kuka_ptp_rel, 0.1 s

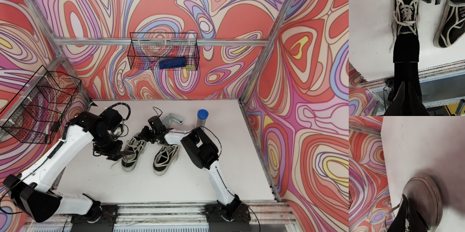R joints 41 133 88 8 -24 67, 399 143 50, 28 79 -55, -8 -55 -83, 3. L joints -26 81 83 -91 0 -12, 200 205 212, 0 -2 -100, -23 -97 2, 7. Camera -118 -57 873, 63 -1 -78, -1 -100 0

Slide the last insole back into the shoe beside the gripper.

R: PTP_REL {A1 0.00, A2 0.02, A3 -0.01, A4 0.07, A5 0.00, A6 0.00}
L: PTP_REL {A1 0.04, A2 0.41, A3 0.03, A4 0.17, A5 -0.03, A6 0.09}
L: GRIP(0.0)
